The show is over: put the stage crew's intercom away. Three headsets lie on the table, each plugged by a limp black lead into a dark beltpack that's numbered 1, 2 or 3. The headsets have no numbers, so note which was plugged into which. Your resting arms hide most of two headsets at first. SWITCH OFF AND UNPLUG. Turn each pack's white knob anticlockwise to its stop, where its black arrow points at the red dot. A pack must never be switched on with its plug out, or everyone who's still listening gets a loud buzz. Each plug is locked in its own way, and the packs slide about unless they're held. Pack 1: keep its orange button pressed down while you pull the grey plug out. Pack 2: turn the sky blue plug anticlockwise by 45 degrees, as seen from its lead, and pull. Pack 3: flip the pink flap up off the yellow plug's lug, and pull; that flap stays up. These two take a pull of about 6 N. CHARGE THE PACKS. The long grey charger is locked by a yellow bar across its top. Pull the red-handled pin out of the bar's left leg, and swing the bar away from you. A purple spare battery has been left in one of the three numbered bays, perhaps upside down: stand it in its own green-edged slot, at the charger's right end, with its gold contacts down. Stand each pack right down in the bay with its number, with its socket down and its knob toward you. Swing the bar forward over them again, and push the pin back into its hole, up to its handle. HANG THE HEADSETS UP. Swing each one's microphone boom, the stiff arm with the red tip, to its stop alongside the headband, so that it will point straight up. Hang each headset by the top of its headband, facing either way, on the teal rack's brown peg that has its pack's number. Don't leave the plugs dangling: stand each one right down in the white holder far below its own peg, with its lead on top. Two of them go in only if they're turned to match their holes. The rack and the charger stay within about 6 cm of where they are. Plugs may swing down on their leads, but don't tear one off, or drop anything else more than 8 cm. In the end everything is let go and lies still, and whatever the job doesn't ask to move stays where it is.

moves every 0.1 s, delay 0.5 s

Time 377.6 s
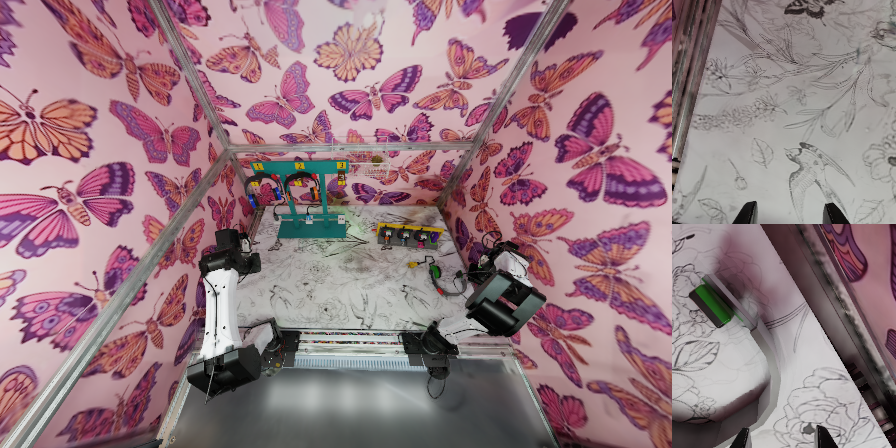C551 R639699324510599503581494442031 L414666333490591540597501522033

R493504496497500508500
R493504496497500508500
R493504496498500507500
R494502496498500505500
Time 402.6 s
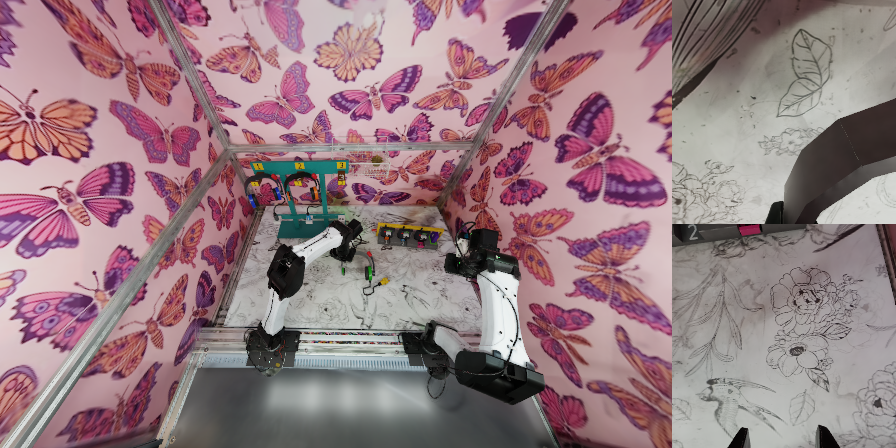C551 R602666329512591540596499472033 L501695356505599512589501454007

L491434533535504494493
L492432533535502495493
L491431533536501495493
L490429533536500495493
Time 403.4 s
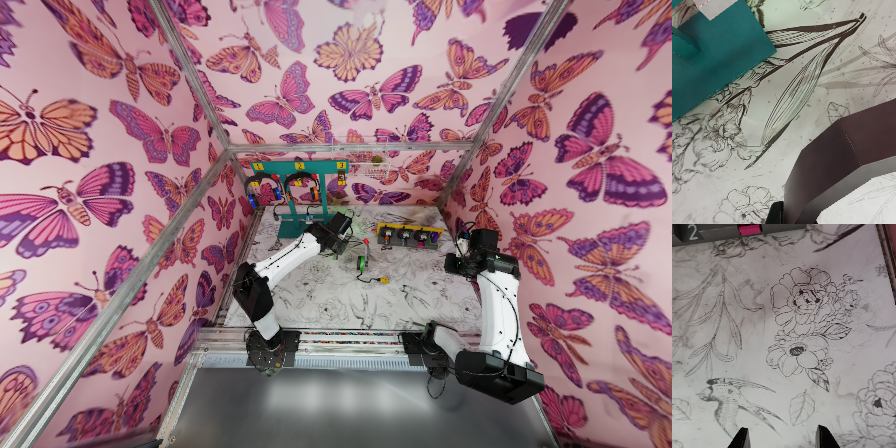C551 R602666329512591540596499472033 L496671365516583554582519446007

L489430525531494494493
L488426525532493493493
L485419525535491493493
L485426520530492492493
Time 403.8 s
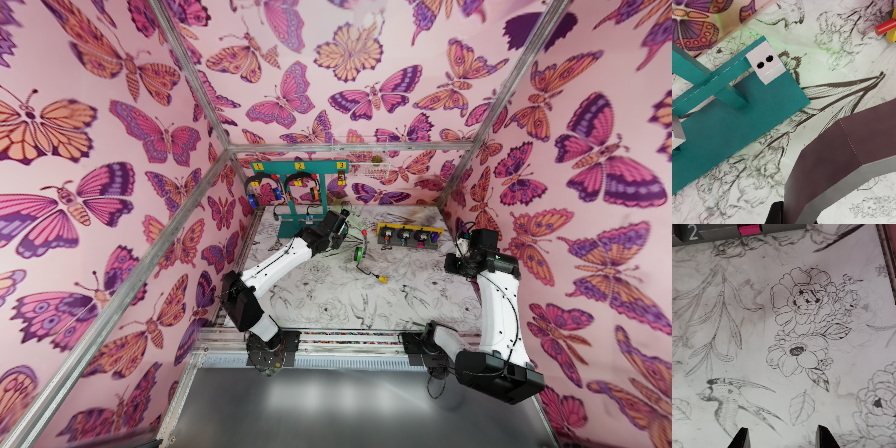C551 R602666329512591540596499472033 L494659371518566573582531451007

L484421519531491492493
L482417519533489491493
L483427515528490491493
L481422515530489491493
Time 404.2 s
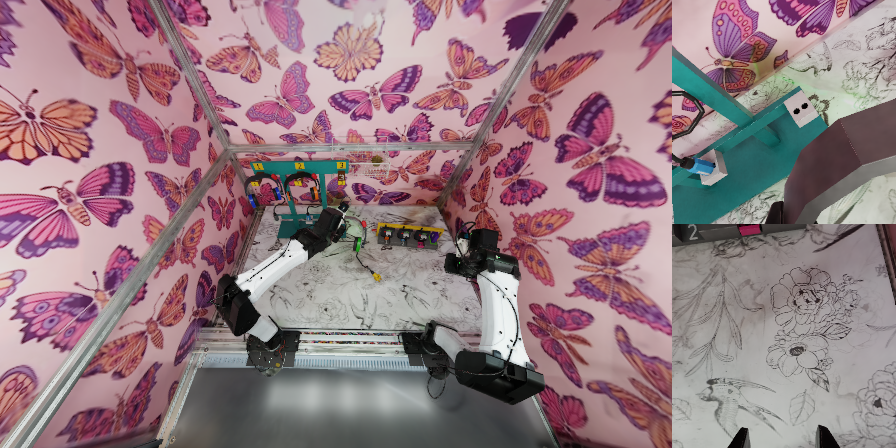C551 R602666329512591540596499472033 L493649377517551585582540460007

L479417515532488490493
L482425512528489490493
L481421513529488489493
L484434509524490490493
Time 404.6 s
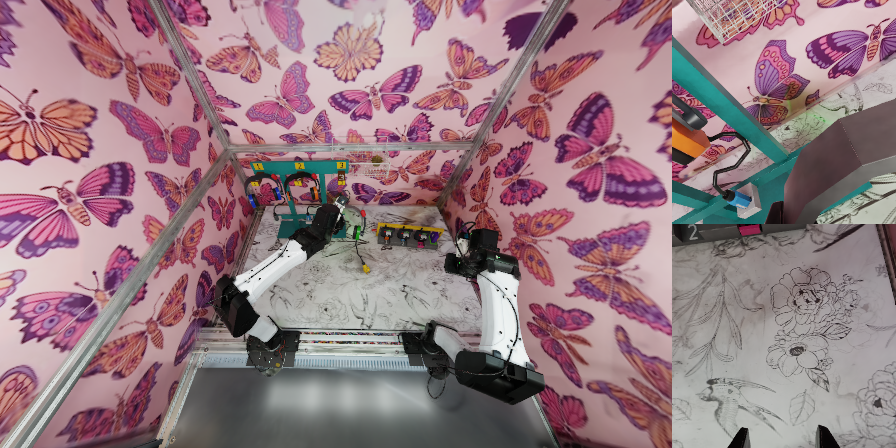C551 R602666329512591540596499472033 L491638382513534593585545472007

L486441506520492490493
L487448501517494490493
L489451500515496490493
L490454499514496491493
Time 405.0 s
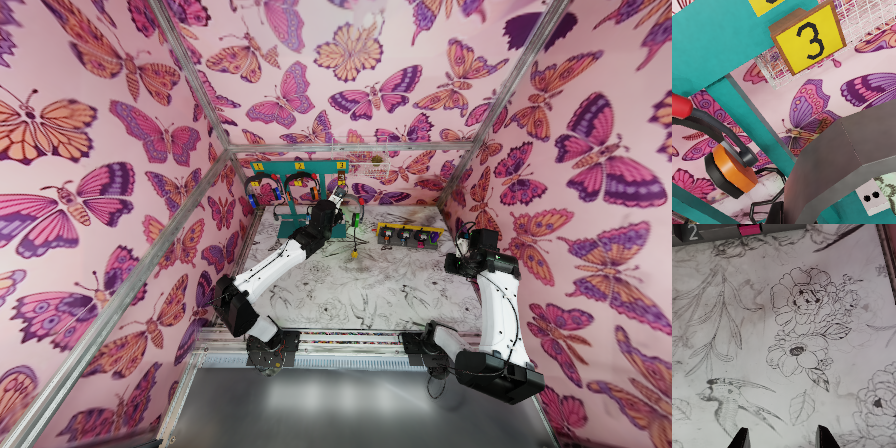C551 R602666329512591540596499472033 L489628386508518598587547485007

L490455499514496491493
L491459499513497491493
L493469499510498492493
L495480498507499495493
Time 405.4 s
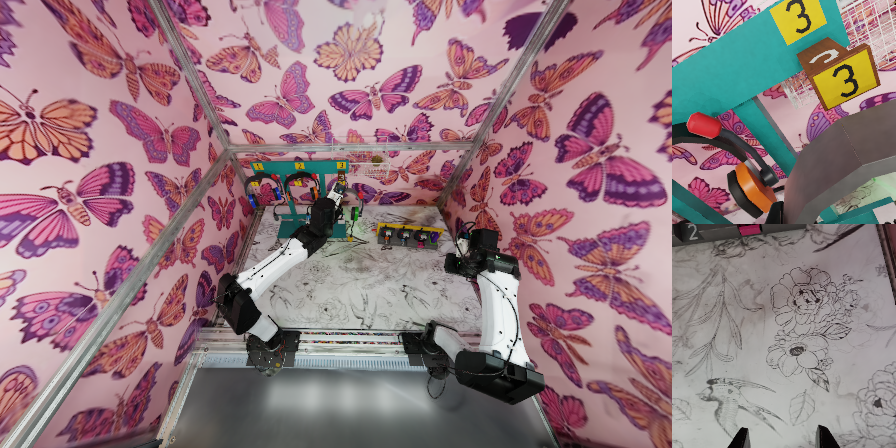C551 R602666329512591540596499472033 L488625388504512599587548491007

L498487497504500497493
L499492497502501498493
L499495497
L500496497
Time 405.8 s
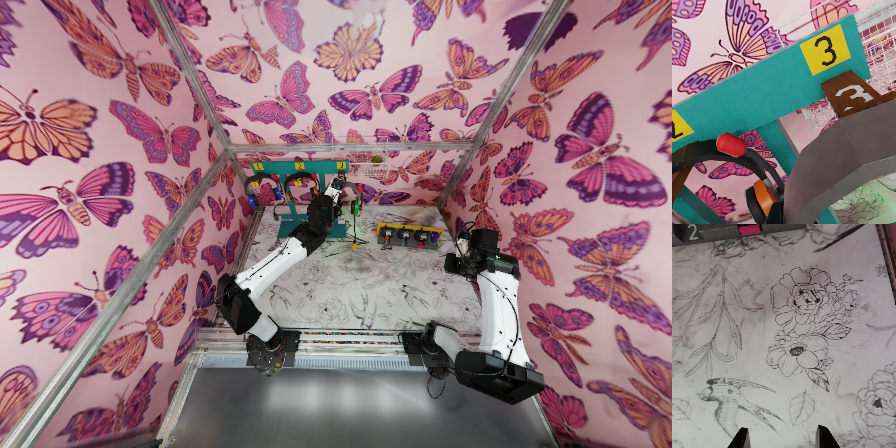C551 R602666329512591540596499472033 L486617388502504600590544497007

L500497497
L500498498
hold
hold
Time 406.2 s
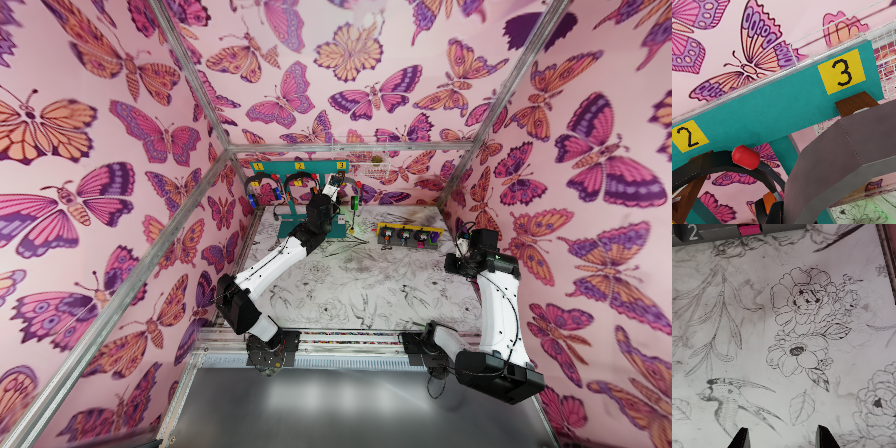C551 R602666329512591540596499472033 L486614389501501600591542499007

L501503501
L501503501
L501503501
L501503501
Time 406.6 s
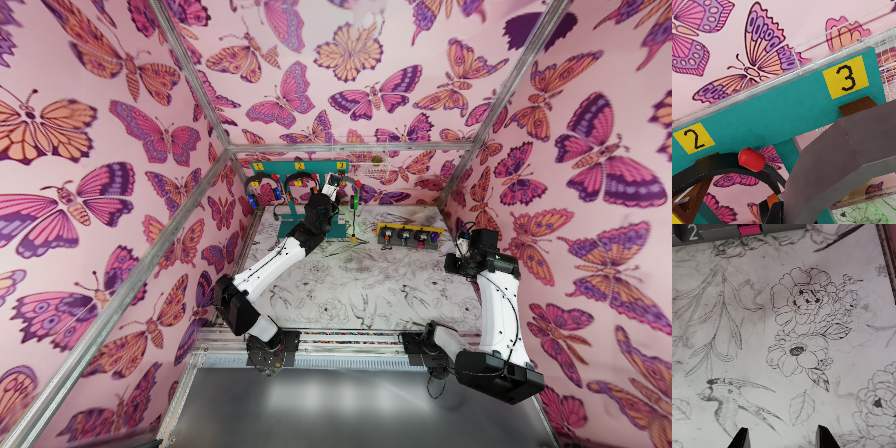C551 R602666329512591540596499472033 L485613388501499600591541499007

L501503501
L501503501
L501502501
L501502500
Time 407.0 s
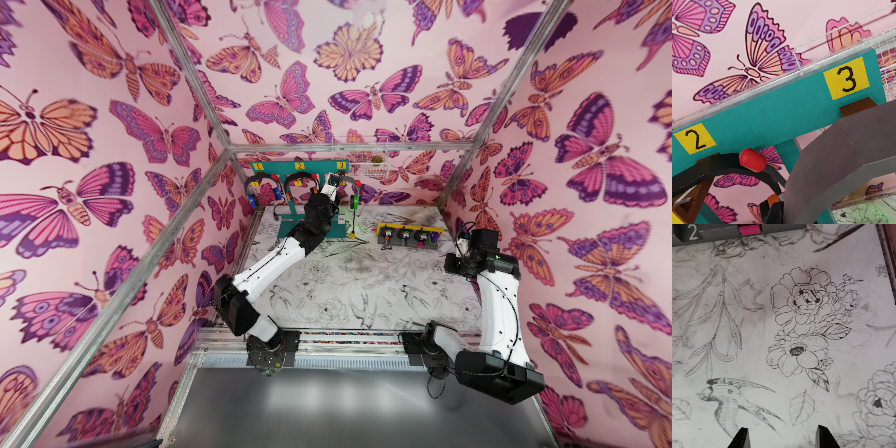C551 R602666329512591540596499472033 L485613388501499600591541499007

hold
hold
hold
hold
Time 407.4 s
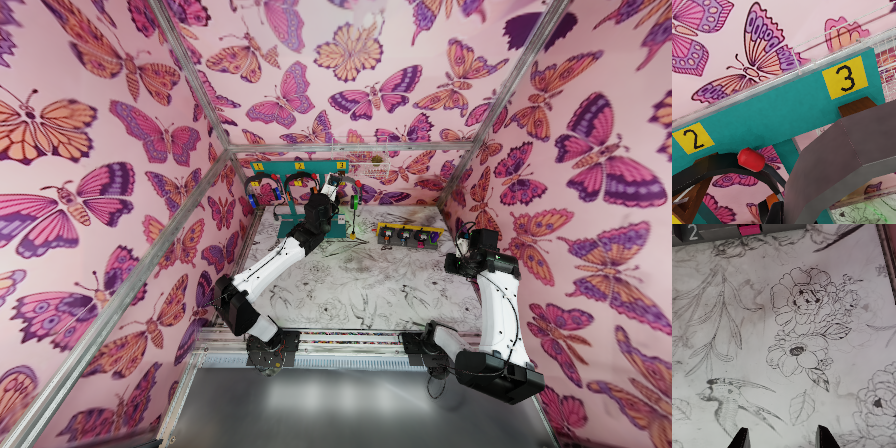C551 R602666329512591540596499472033 L486613388502500600591541499007

hold
hold
hold
hold
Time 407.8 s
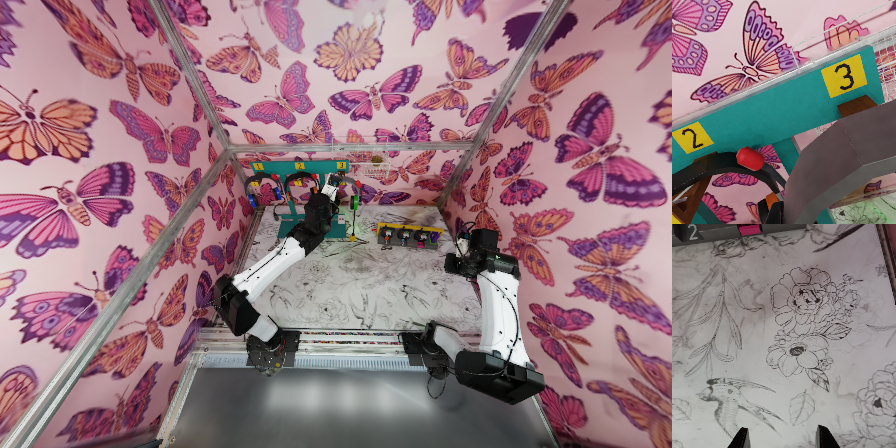C551 R602666329512591540596499472033 L486613388502500600591541498007

hold
hold
hold
hold
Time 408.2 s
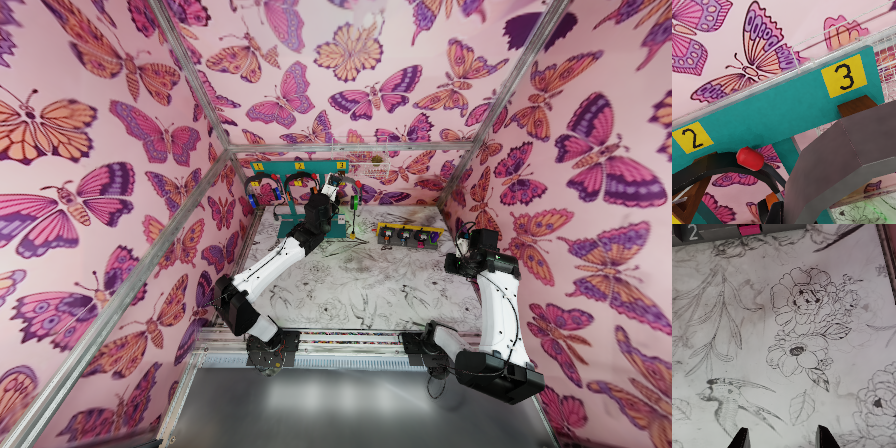C551 R602666329512591540596499472033 L486613388502500600591541498007

hold
hold
L499500513
L499500525501500499493
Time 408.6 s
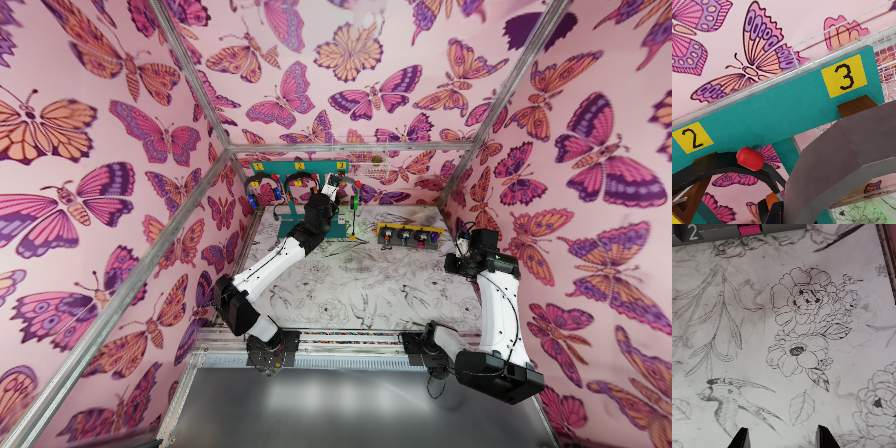C551 R602666329512591540596499472033 L486613388502500600591541498007

L499501537
L501506544
L503508545
L505507541
L504507529
L504514519
L504520513
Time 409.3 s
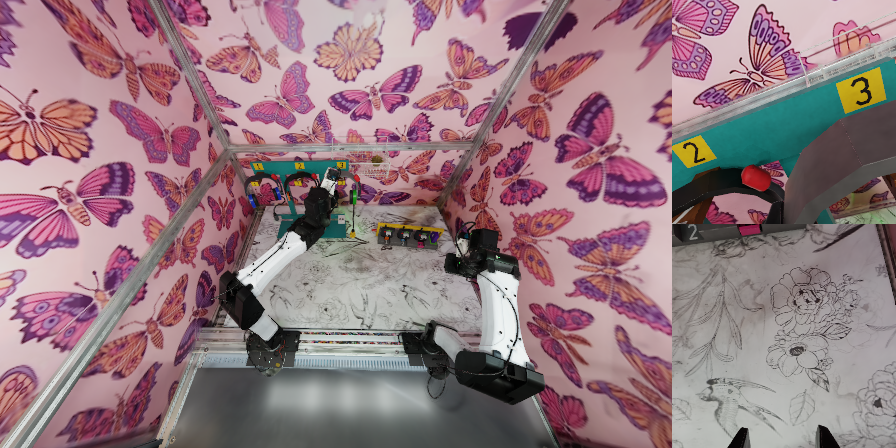C551 R602666329512591540596499472033 L484612396499499600592540501007

L504523512
L504522511
L503526510
L503526508
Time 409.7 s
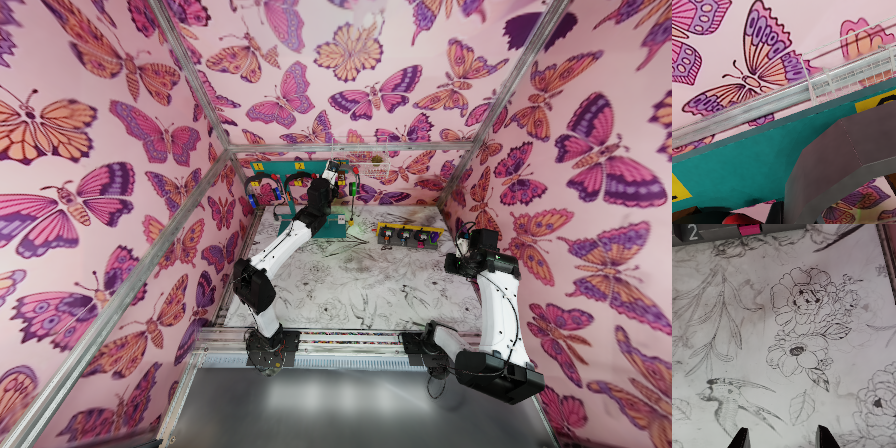C551 R602666329512591540596499472033 L485613406500499600592539501007

L502525507
L502524506
L501522506
L501521506
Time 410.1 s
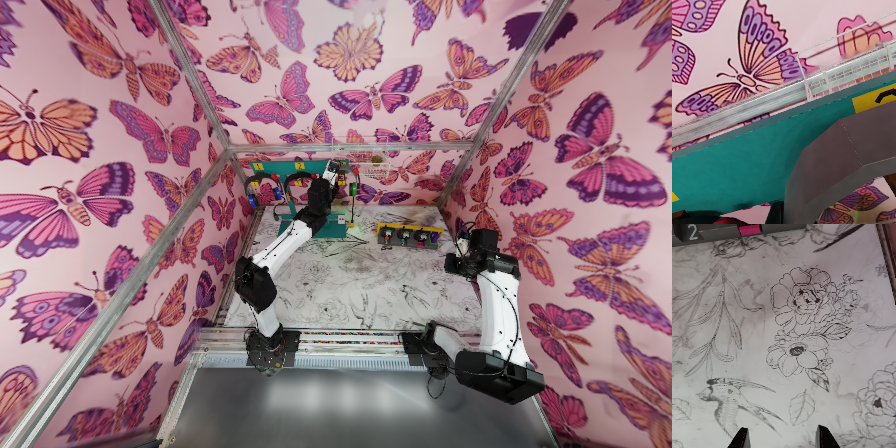C551 R602666329512591540596499472033 L485615407501499600592539500007

L501519506
L501516505
L501514505
L501514505
